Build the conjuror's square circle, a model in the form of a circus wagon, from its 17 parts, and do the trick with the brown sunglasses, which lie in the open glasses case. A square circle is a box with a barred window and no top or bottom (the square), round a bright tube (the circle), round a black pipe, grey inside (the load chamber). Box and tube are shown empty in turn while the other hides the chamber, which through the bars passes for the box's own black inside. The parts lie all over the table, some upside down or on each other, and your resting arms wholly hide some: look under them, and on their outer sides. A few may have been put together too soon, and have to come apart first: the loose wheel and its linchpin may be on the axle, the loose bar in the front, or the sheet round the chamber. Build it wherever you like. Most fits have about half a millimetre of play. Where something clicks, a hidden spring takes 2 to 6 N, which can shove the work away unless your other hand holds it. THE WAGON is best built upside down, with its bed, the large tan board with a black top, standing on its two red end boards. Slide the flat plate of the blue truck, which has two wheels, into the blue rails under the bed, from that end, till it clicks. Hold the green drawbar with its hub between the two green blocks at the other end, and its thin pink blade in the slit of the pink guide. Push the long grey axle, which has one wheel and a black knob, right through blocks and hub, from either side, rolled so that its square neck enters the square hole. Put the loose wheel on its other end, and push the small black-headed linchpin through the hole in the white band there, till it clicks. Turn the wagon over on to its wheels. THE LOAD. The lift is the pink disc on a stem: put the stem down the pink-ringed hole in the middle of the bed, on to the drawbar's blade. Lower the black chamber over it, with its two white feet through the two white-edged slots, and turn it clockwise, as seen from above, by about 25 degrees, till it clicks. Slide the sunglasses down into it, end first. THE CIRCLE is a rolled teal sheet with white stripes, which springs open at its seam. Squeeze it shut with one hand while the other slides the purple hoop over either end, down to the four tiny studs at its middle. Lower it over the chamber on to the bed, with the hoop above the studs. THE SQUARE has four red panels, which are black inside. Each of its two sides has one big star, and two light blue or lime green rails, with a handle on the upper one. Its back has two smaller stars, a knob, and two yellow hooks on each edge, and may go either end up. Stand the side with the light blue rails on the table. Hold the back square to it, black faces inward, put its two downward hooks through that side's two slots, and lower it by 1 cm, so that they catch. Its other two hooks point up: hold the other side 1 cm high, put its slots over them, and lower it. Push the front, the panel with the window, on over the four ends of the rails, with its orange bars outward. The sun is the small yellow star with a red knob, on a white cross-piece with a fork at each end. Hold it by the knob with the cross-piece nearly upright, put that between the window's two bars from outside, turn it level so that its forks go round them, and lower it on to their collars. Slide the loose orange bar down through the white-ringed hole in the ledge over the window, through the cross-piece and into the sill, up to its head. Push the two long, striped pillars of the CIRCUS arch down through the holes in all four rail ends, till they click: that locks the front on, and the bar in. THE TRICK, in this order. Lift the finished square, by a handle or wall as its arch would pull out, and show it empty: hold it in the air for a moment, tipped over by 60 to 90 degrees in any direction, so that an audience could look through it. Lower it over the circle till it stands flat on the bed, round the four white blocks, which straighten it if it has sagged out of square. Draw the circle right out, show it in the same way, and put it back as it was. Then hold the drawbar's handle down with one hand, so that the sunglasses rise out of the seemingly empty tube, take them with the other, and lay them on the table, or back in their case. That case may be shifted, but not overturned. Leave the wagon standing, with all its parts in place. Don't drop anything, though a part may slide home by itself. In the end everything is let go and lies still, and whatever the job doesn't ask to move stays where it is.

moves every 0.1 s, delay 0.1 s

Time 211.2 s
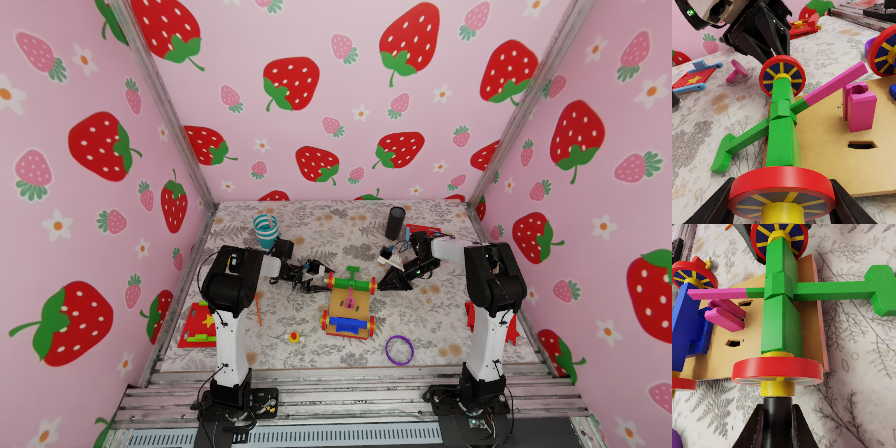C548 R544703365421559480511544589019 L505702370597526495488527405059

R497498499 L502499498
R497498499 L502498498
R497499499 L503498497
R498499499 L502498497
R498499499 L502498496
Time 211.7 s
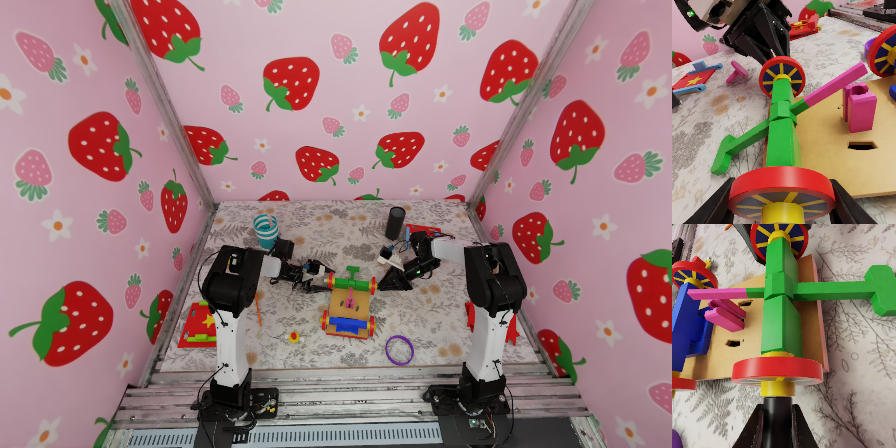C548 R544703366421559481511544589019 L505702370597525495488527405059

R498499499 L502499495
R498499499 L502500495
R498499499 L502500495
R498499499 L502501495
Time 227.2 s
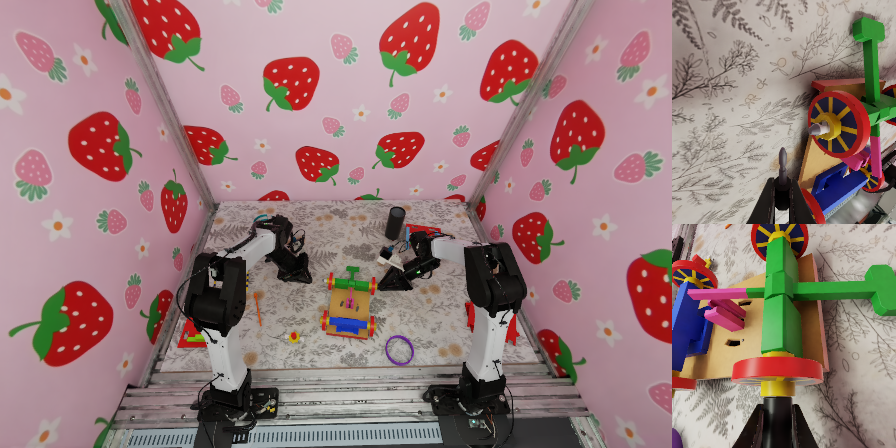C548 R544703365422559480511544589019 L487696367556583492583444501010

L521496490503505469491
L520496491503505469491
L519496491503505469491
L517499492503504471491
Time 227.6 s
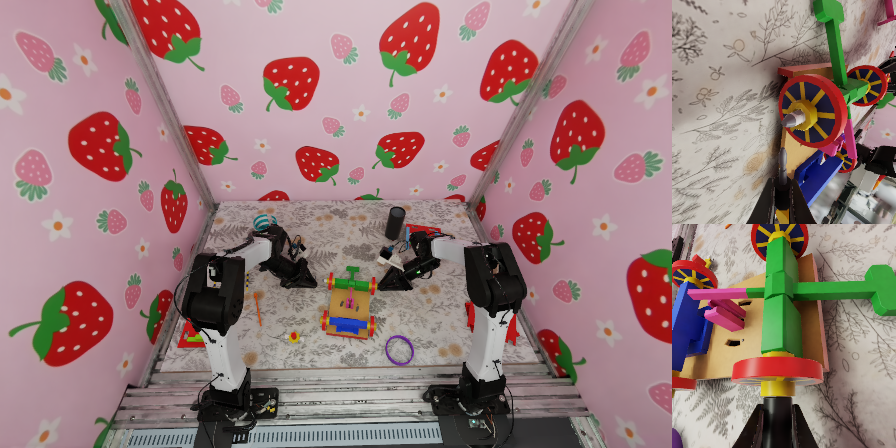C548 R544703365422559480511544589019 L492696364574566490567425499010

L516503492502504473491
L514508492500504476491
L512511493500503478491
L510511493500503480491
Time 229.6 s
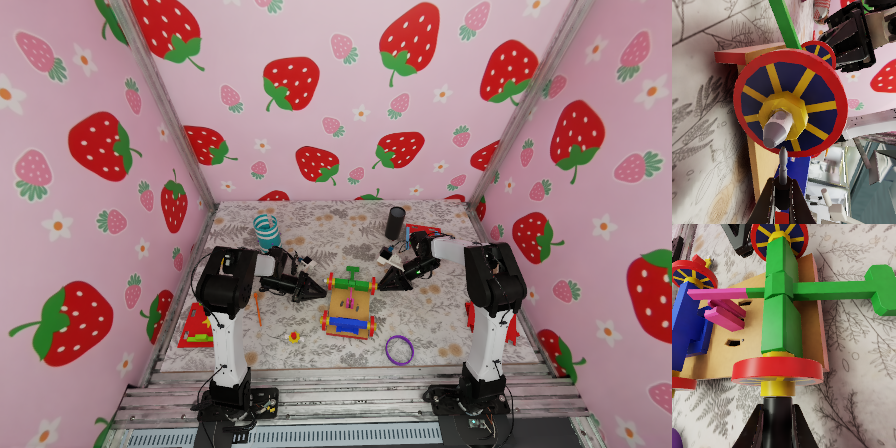C548 R545703365422559480511544589019 L499702359595527486526404496010

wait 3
L499501503
L499500506
L499500507
L499497507
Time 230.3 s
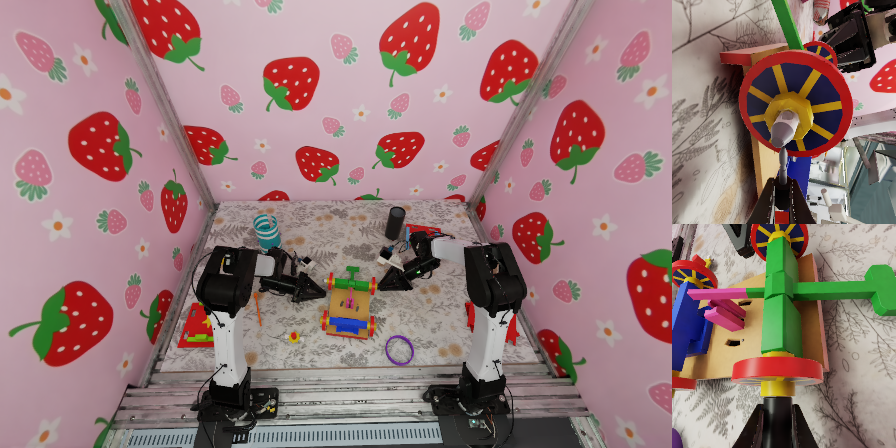C548 R545703365422559480511544589019 L499702359595526486526404496010

L500496505
L500496504
L500497503
L500497503
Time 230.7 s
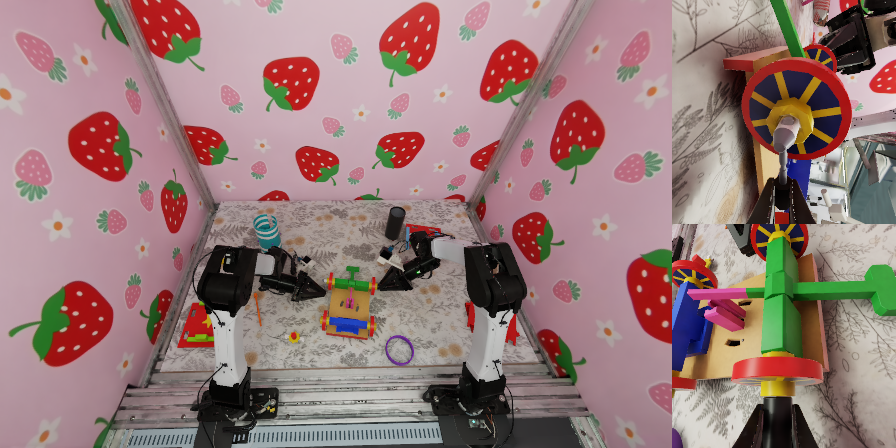C548 R545703365422559480511544589019 L499702360595526486526404496010

L500498503
L500499502
hold
hold
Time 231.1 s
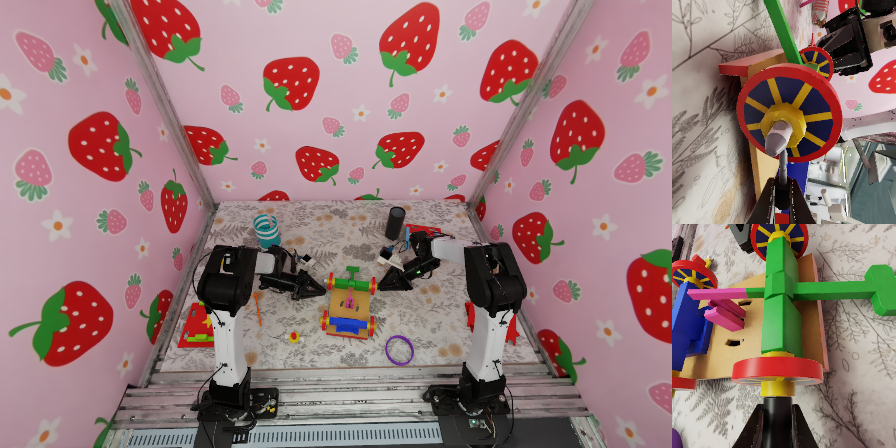C548 R545703365422559480511544589019 L499701360595526486526404496010

hold
hold
L501501501499501501491
L501501501
hold
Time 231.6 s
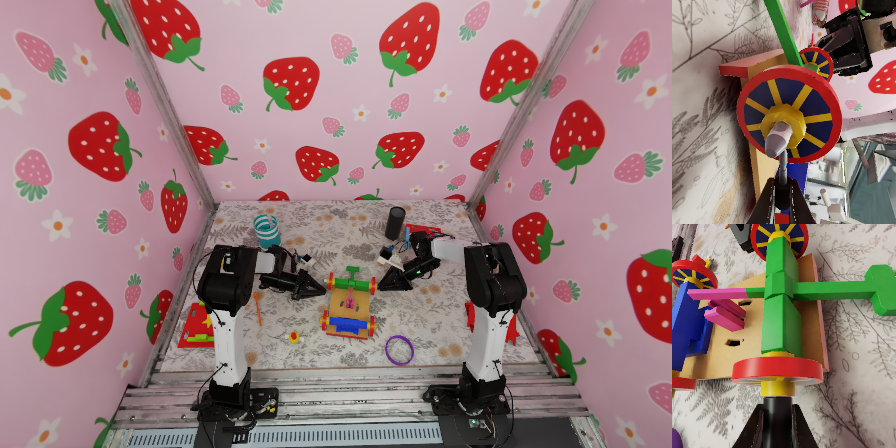C548 R545703365422559480511544589019 L499701361595526486526404496010

L501501498
L501502498
L501502498
L501502499
L500501499
hold
L500502499500501500491
L501502499500502500491
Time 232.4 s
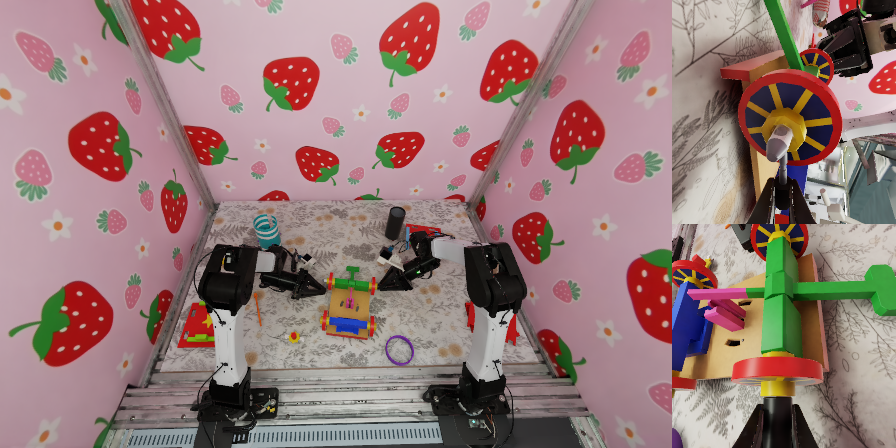C548 R545703365422559480511544589019 L499702361595527486526404497010

L501502500
hold
L501498501
L501498501
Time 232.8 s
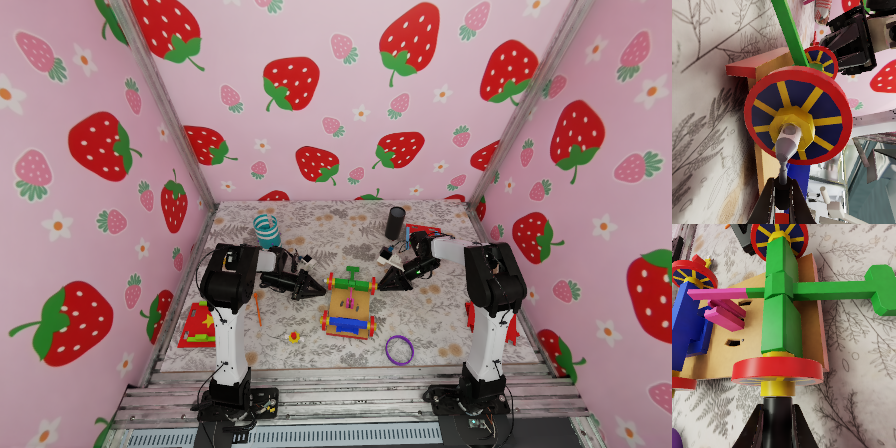C548 R545703365422559480511544589019 L499702361595527484527404497010

L501498502
L501498502
L501499501
hold
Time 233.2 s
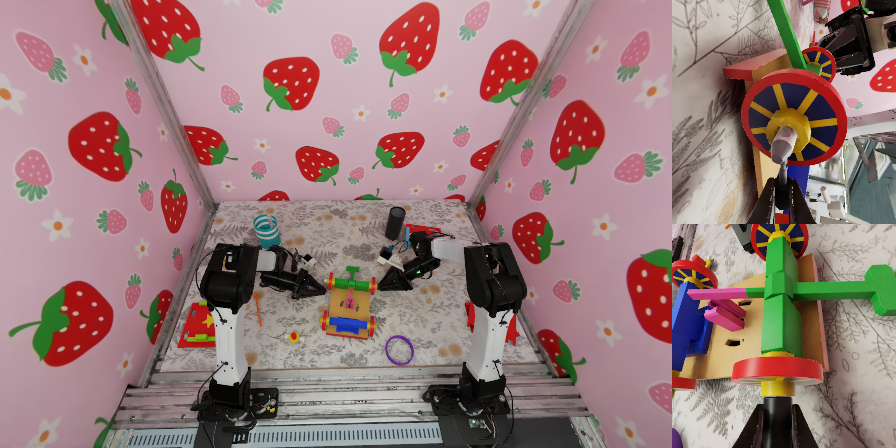C548 R545703365422559480511544589019 L499702361595527484526404496010

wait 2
L501499502
L501499504
L501499505
L501499506
L501499504
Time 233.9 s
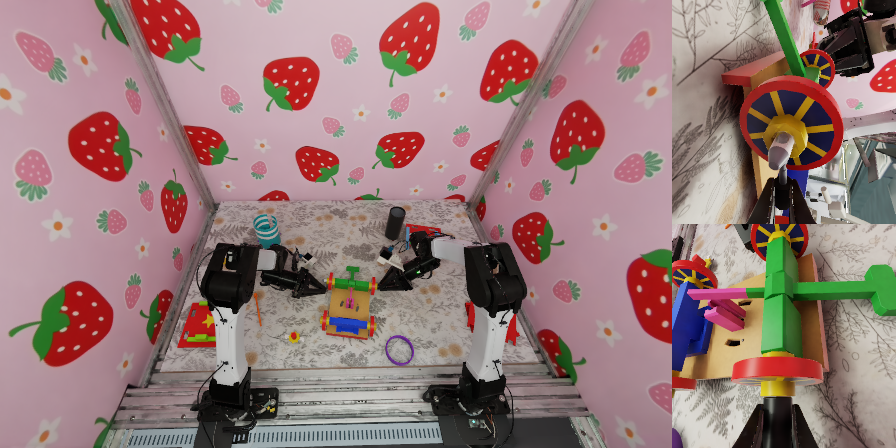C548 R545703365422559480511544589019 L499702362595527484527404496010

L501500503
L501500503
L501500503
L501500503
L501500503
L501500503
L501499502
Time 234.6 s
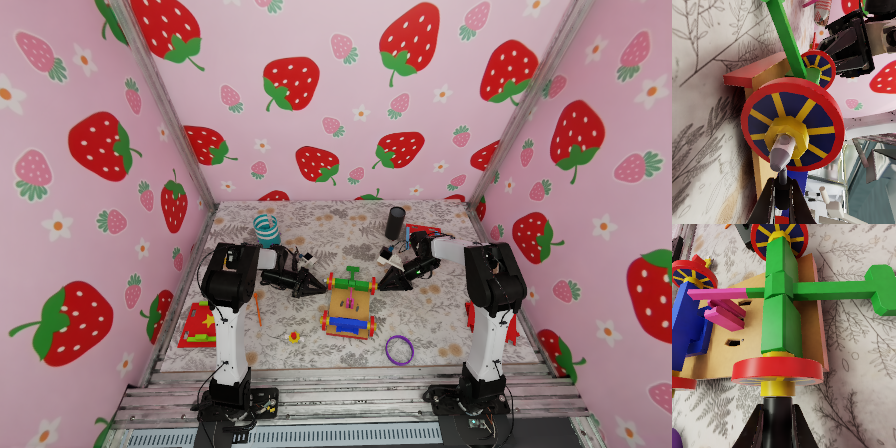C548 R545703365422559480511544589019 L499702362595527484527404497010

L501499502
L501499502
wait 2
R499500497 L500498503
R498501495499498500490 L499498504502499499491
R497502493 L499497507503499499491
R496502491499497500490 L499496510503499499491
R496502489498496500490 L498495513504499499491
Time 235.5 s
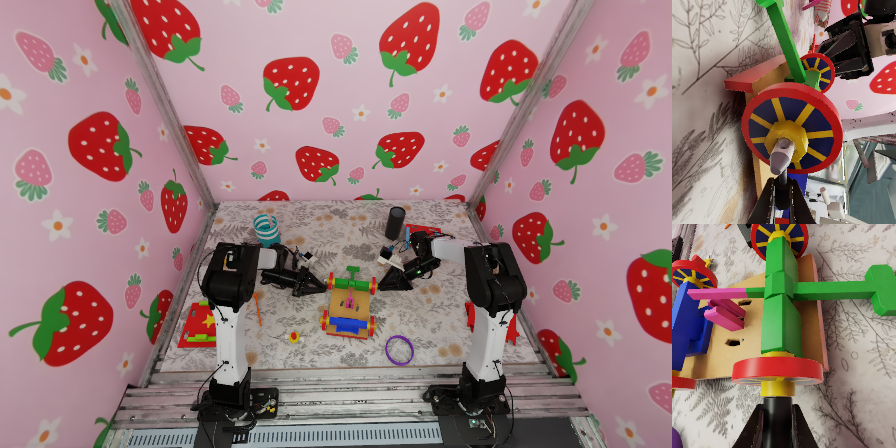C548 R545703365422559480511544589019 L499702363595527484527404497010

R495503487498496500490 L498494516505499498491
R495503487498496500490 L499494517506499498491
R495503487498496500490 L499494514505500498491
R495503487498496500490 L498494509504500498491
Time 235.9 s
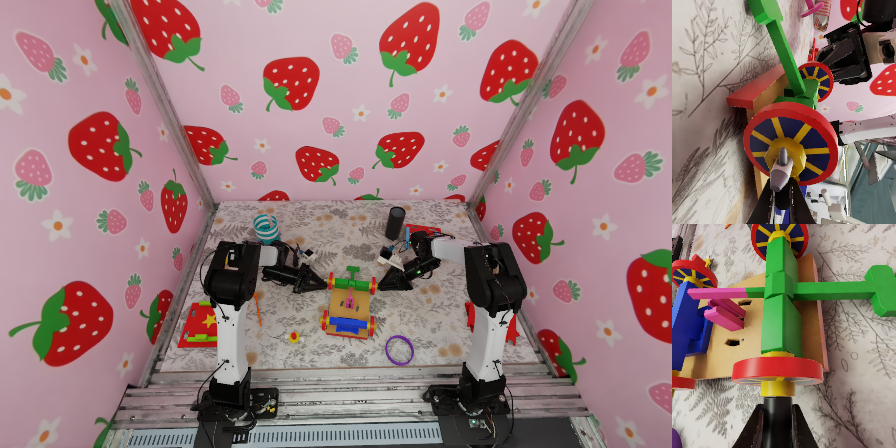C548 R545703365422559480511544589019 L500702366595527484527404496010

R495503487498496500490 L498494508504499498491
R497502490498497500490 L498496506505499498491
R498502493 L499497504504500499491
R499501496499499500490 L499498502503500499491
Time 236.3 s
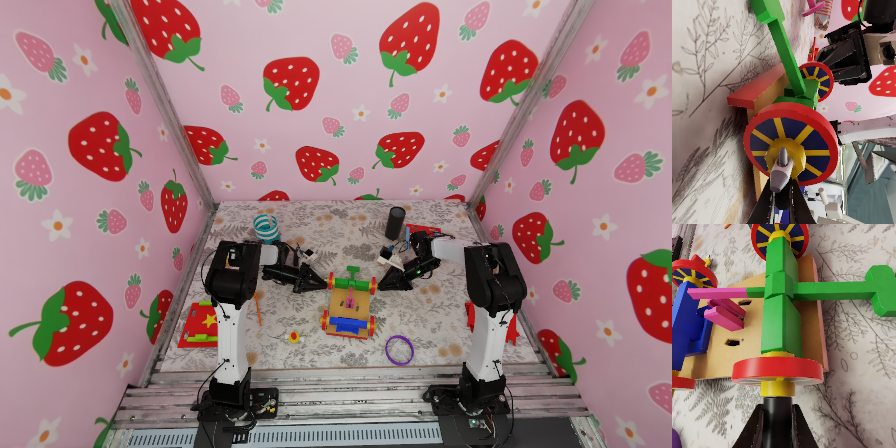C548 R545703365422559481511544589019 L500702366595527483527404498010

R500500498 L500499500502500499491
R501500501499501500490 L500500498501500499491
L500500498
L500500498
hold
hold
L500500498
L500500498
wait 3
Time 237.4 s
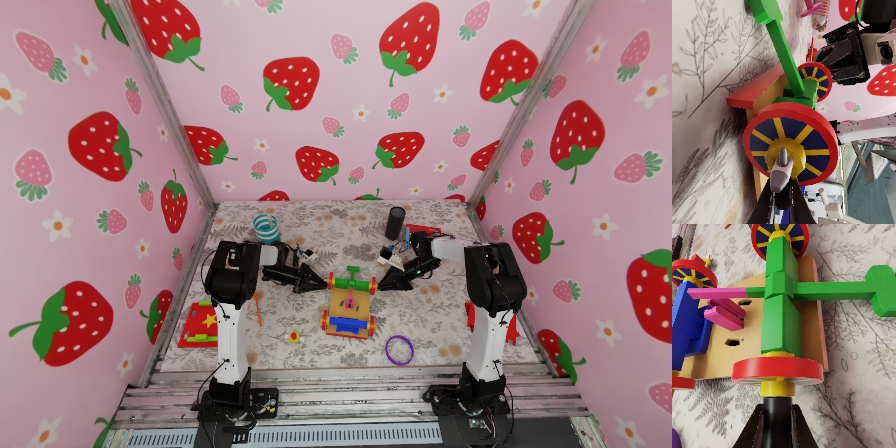C548 R545703365422559481511544589019 L500702366595526484526403497010

hold
hold
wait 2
R501500500500500500530 L500500498500501501514
R501500500500500500530 L500500499500501501509
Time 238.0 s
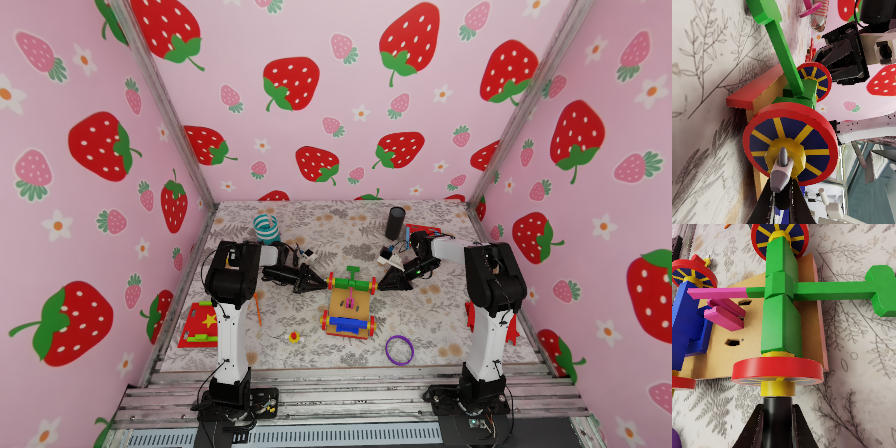C548 R545703365422559480511544589021 L500702366595526484526403496010

R501500500500500500524 L500500499500501501507
R500500502 L498499500
R500500503 L497499501
R500499503 L497499502
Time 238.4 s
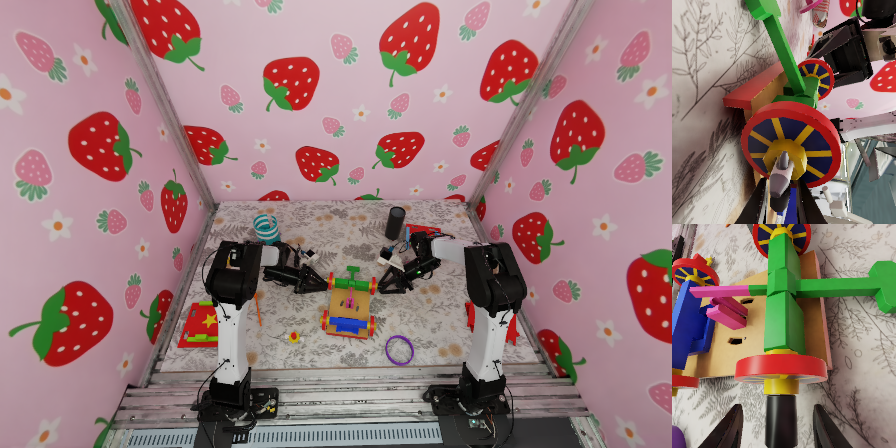C548 R545703365422559480511545589048 L500702365595527483526404495019

R500500503 L498498502
R503498504 L495497504499499499500
R507495504 L491497505500498498500
R511492505 L487497505
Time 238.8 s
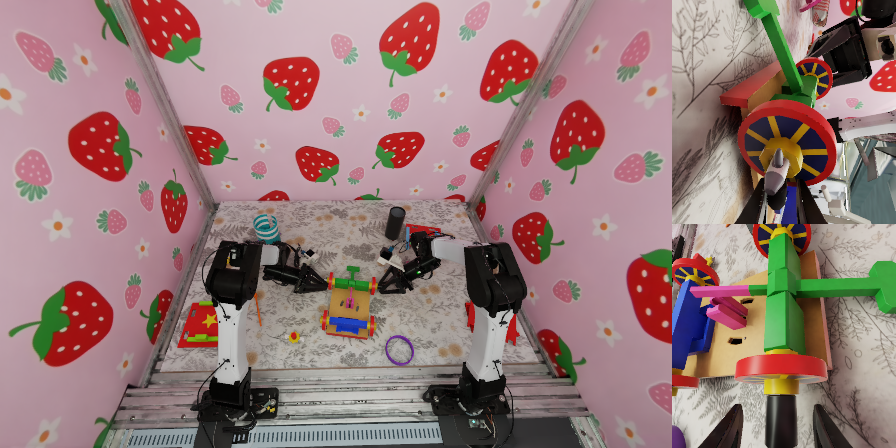C548 R545703365422559479510545589048 L500701366595527483526404495019

R512490506 L485499503
R514490506 L486499502
R513491504 L488501499497500499500
R512493502 L490503498496500500500
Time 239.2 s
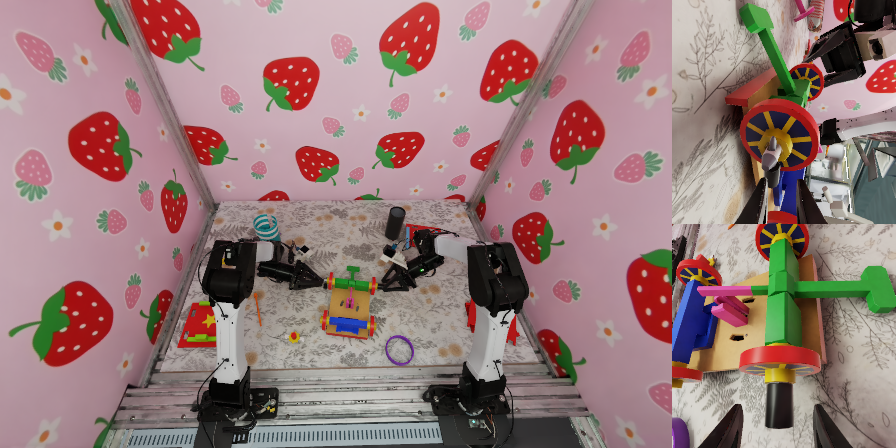C548 R548700366422559480510544589048 L495699368595526485525403493019

R511493503 L490503497496500500500
R511493503 L490503497496500500500
R510493503 L490504498497500500500
R508496502 L493505498497500500500
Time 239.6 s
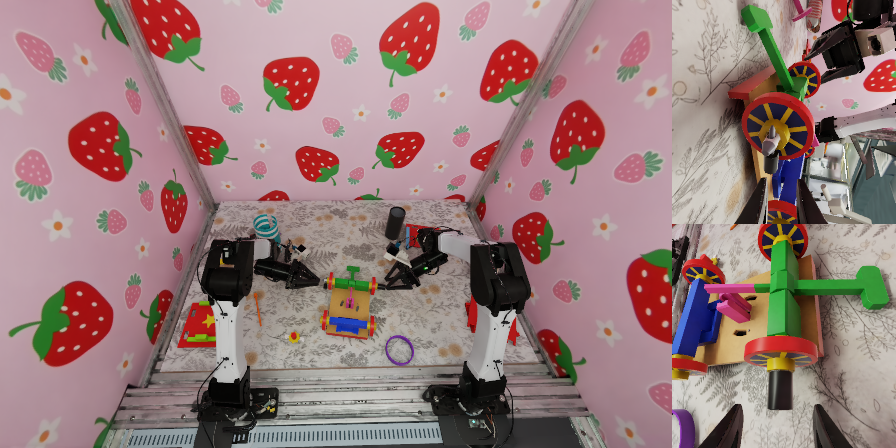C548 R550699366422559480510543590048 L493698368595526485525403493019

R506497502 L496506497496500500500
R504498502 L498506497496500500500
R504498502 L499506498496500500500
R504499503 L499506499497500500500
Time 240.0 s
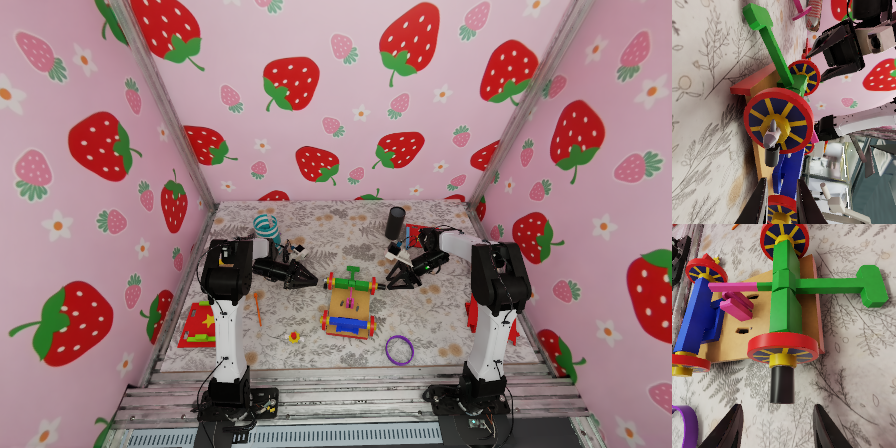C548 R550698366422559479509544589048 L492698368595525485525403493019

R504499503 L499506499497500500500
R503499503 L499505499
R502499501 L499503499
hold
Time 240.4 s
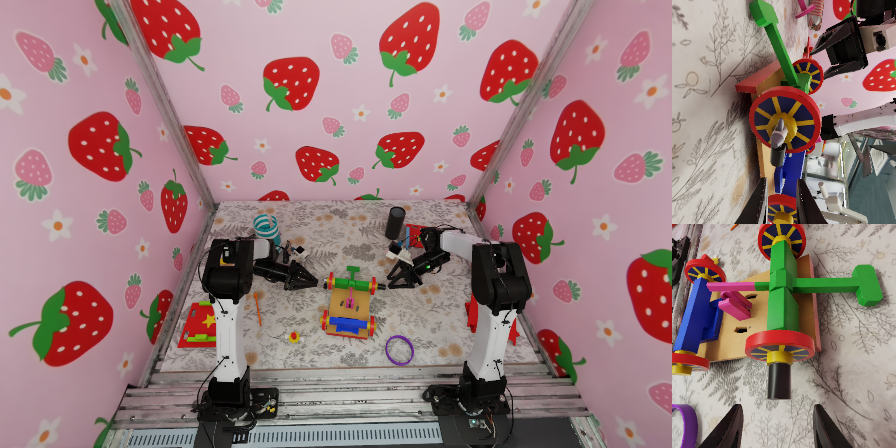C548 R551698367422559480510544589048 L492700367595525484525403496019

hold
hold
hold
R508493497502506496500 L506491497501499507500
R516486493503512492500 L512482494502499514500
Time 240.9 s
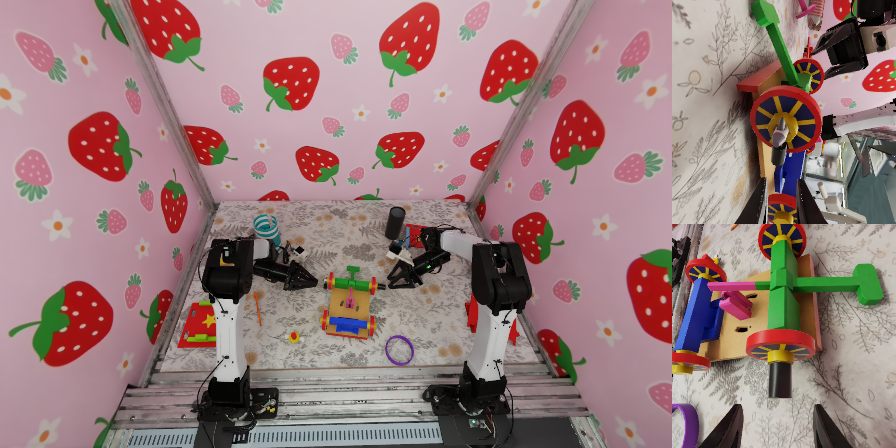C548 R552698367422559480510544589048 L492700367595525484525403496019

R522478489505517489500 L517472491504499520500
R523471491508519488500 L521464494507499523500
R523473494508520487500 L521467496507498525500
R523478494506521487500 L517475495504496526500
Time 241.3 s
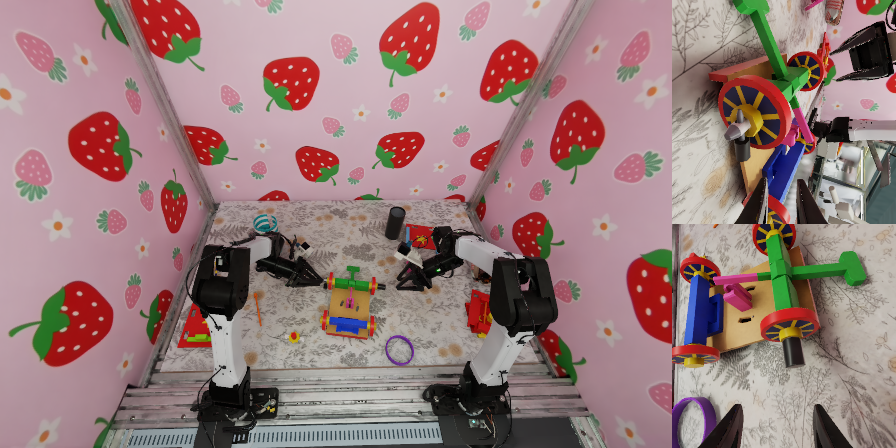C548 R558691363426567494527538589048 L497691364589543484542410491019

R525482493505522487500 L515481494502495527506
R525482493505522487500 L515481495503495527506
R526480493505523487500 L515480497505495526509
R526480493505523487500 L514481496506495526506
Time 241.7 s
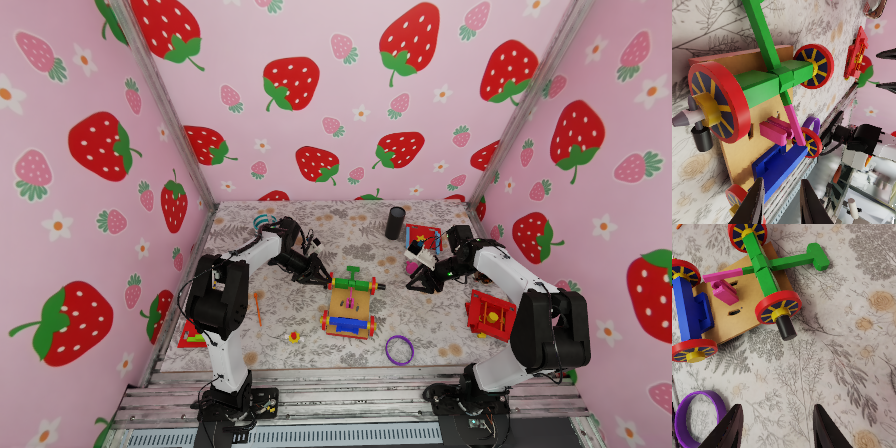C548 R565684360436576512547527584048 L503685361575564484563423489025

R527481492505523487500 L513486495506494526509
R527482490504523487500 L512490494506494527506
R527483489504523487500 L511495494507494526509
R527483489504523487500 L511497495507493526506
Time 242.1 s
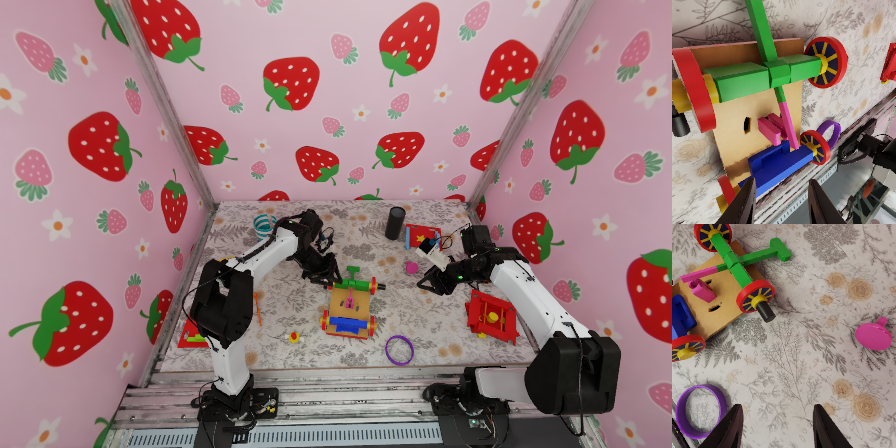C548 R573676357450582528566515574048 L509683358556582486581443486036

R527483488504523487500 L510505496507493526510
R527482489505523488500 L510511498507493526507
R519487494504517491500 L505513501505493520500
R512491499504511495500 L503513502505493517500
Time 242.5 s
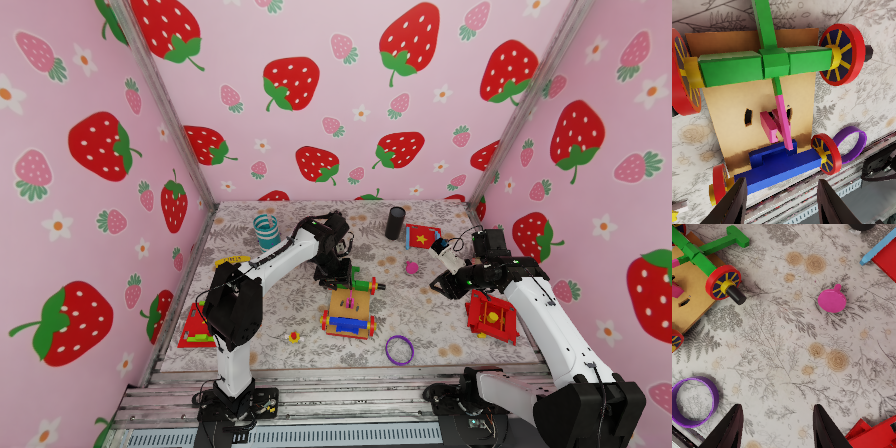C548 R581670352468586539581503559048 L515684354534594491592465484046

R506494504503507497500 L503510502505494516500
R502494506504504499500 L507509503506495516505
R500493506505503500500 L510509501506496515505
R498492507505502500500 L507507500505496511500
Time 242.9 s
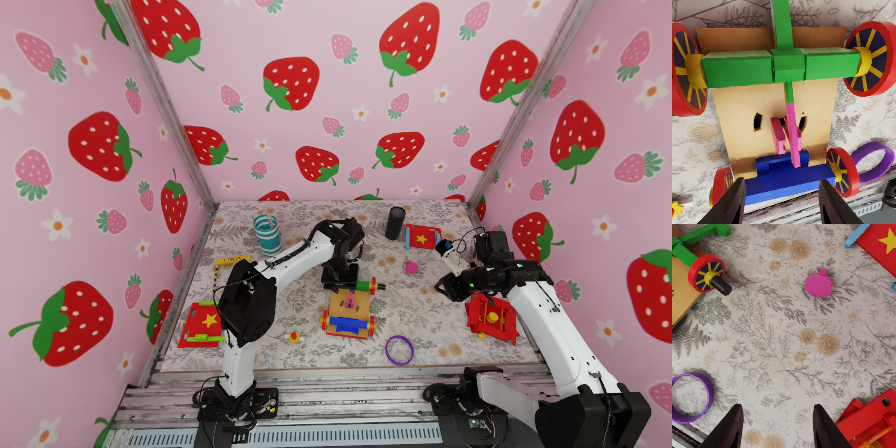C548 R583671351474588539584501554048 L517688353519598493597481485049

R498492507505501500500 L503505501505495509500
R499492506505501500500 L503503503505495508500
R500493505504501501500 L505503503505496508500
R500495503503500501500 L507504502505497508500
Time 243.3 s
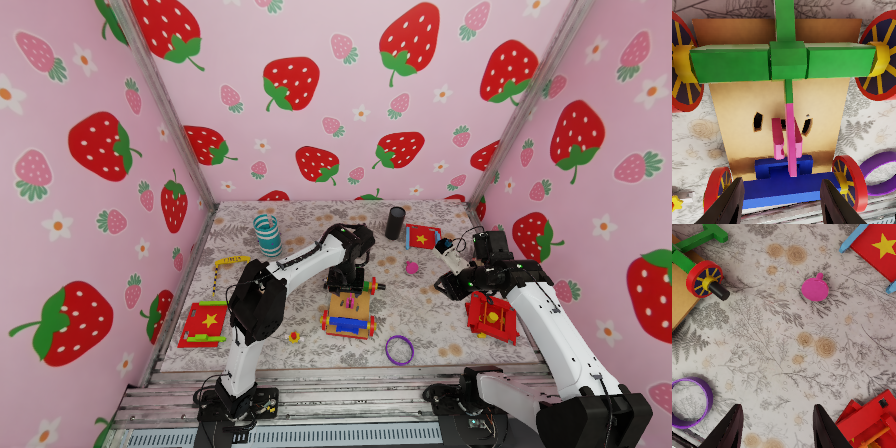C548 R583669352475587542585499553048 L518690352509599494599490486051

R499498502 L506505500505497508500
L505505500505497508500
L503502502505497506500
L502500504504497503500
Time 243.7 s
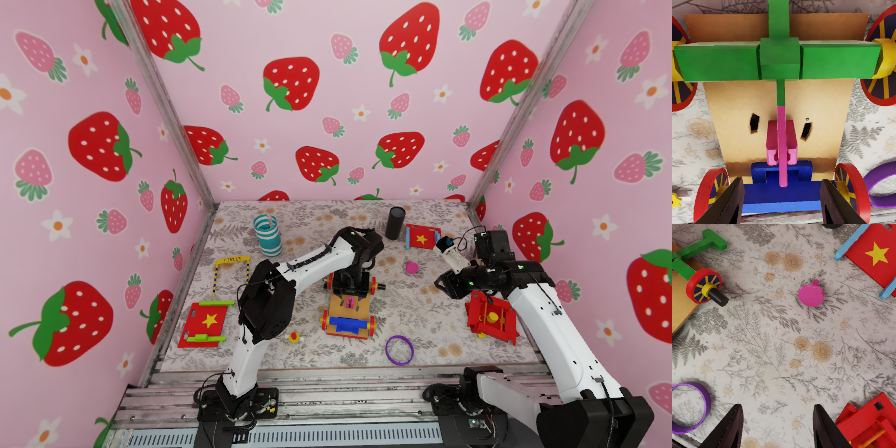C548 R583668353475586544585498552048 L520692351502600496599498485051

L501499504504497502500
L502498504504497501500
L502498505504497501500
L503498505504497500500
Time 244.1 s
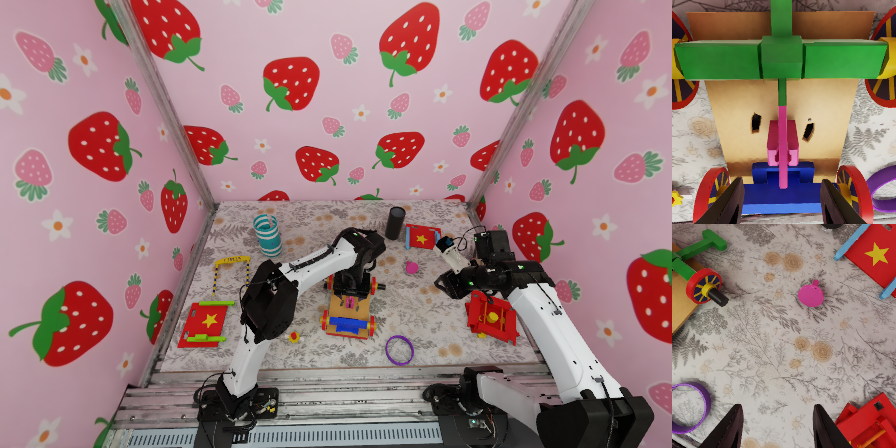C548 R583668353475586544585498552048 L520693351500600496599500486051

L503499504503498500500
L502500502
L503500502
L502500502
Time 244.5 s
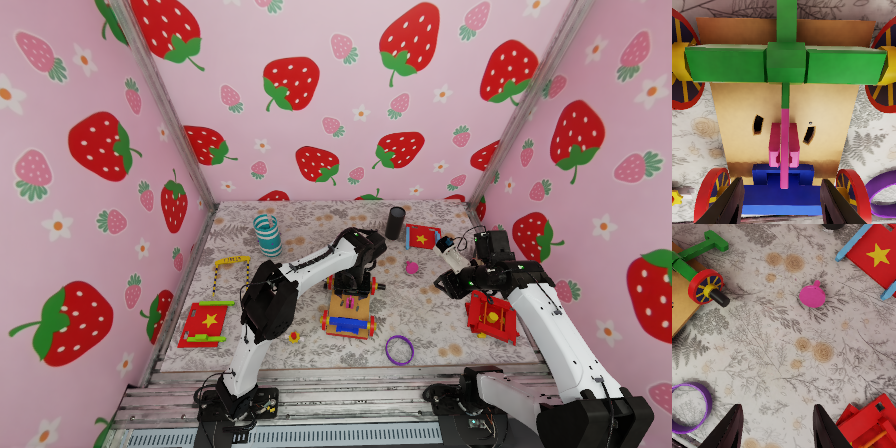C548 R583668353474586544585499553048 L520692351499600498599501488051

L502500501
hold
hold
hold
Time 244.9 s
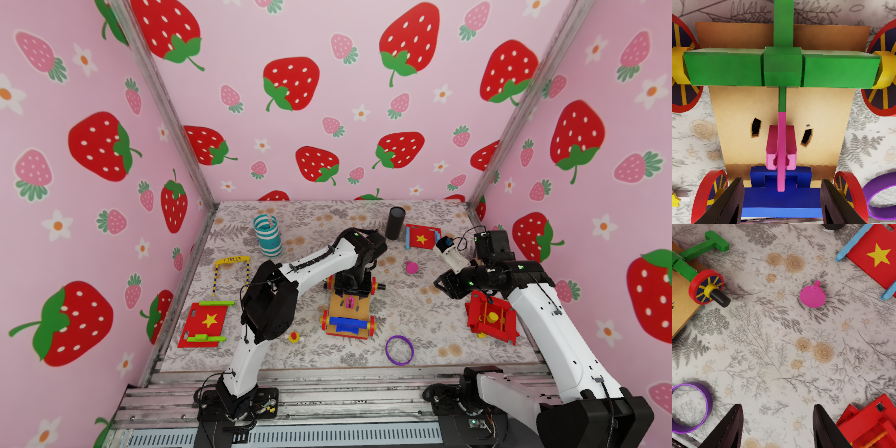C548 R583668353474586544585499553048 L520692352499600499599501488051

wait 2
L500506500
L500512500
L499518499
L497521498
L498518498
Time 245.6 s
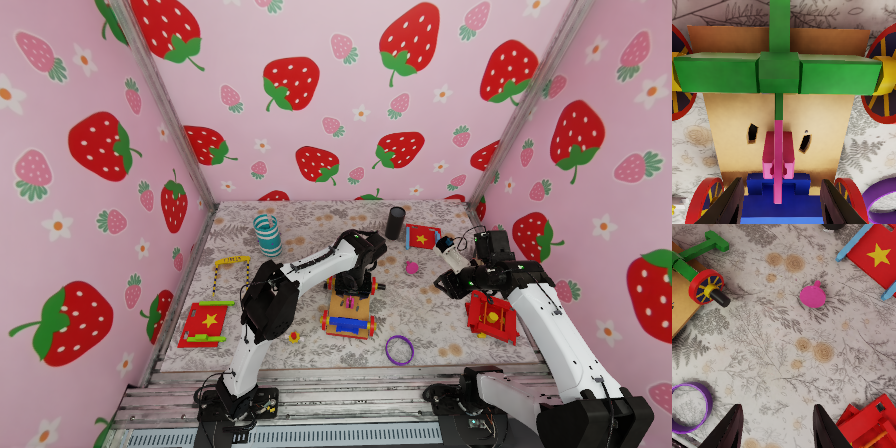C548 R583668353474586544585499553048 L521695352500600499599500488051

L499515499
L499514499
L498515499
L498515498
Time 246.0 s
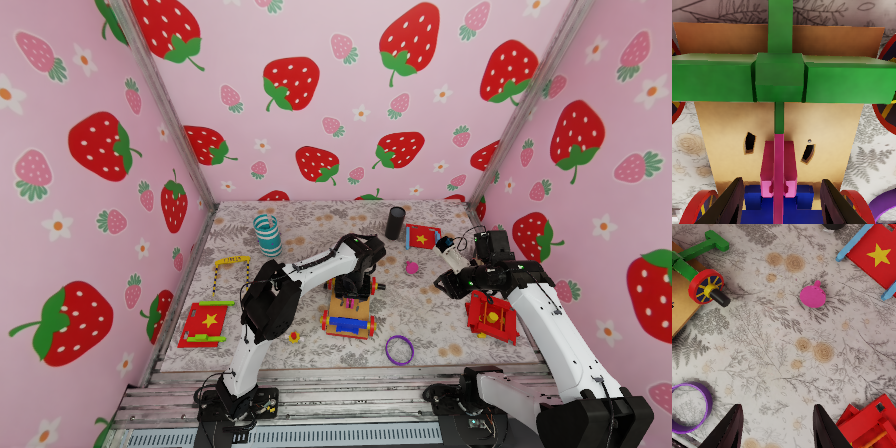C548 R583668353474586544585499553048 L521698352500600500599500488051

L498515498
L498513498
L498509498
L497507498
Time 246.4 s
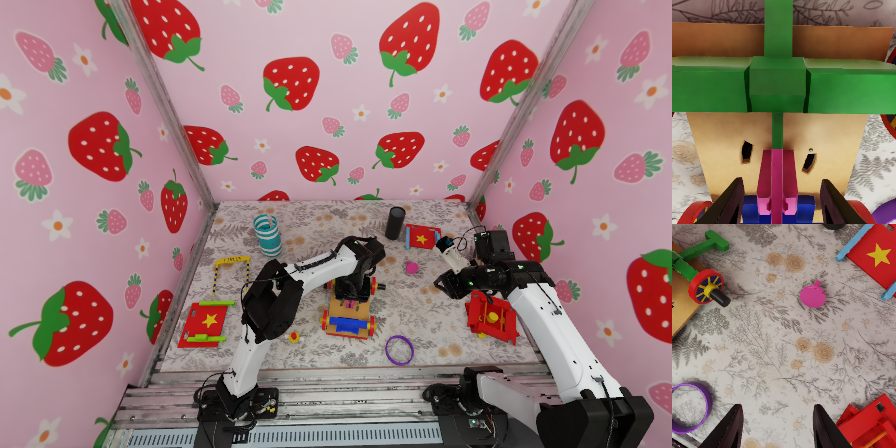C548 R583668353474586544585499553048 L521700352501600500599499488051

L497506497
L496506497
L496506497
L497505497
L498504498
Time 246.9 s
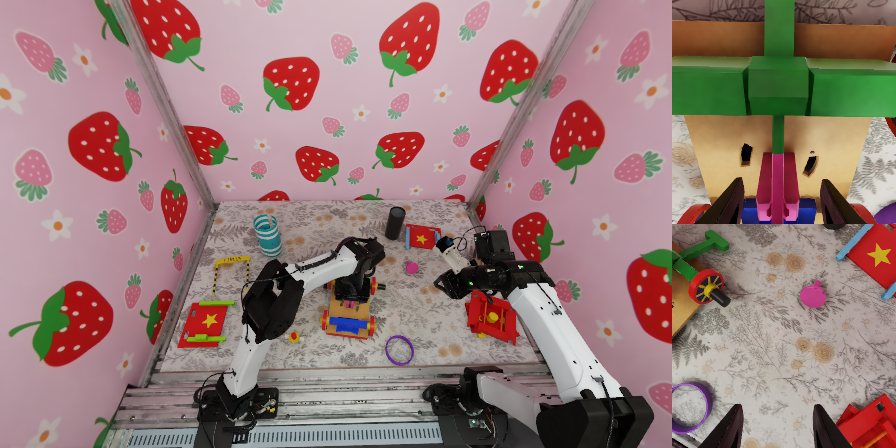C548 R583668353474586544585499553048 L521701352500600500599500488051

L499502499
hold
hold
hold
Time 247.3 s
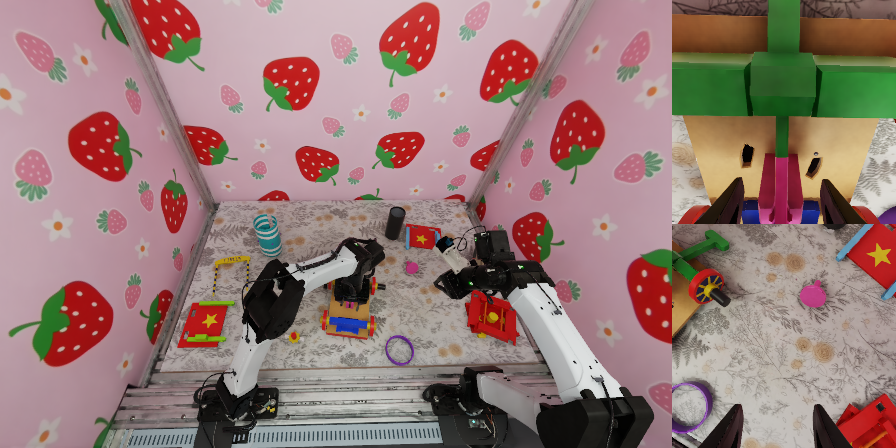C548 R583668353474586544585499553048 L520702352499600499599500488051

L500500500500501500460
L500500500500501500460
L500500500500501501468
L501500500500501500477
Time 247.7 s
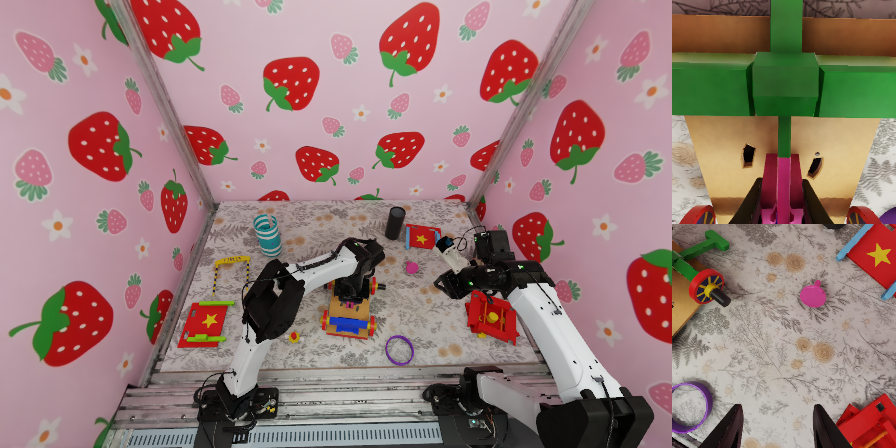C548 R583668353474586544585499553048 L520702352499600499599501488024

L500500500500500500477
L500500500500500500477
L501496500
L501491500
L500480500
L500469500
L500470500
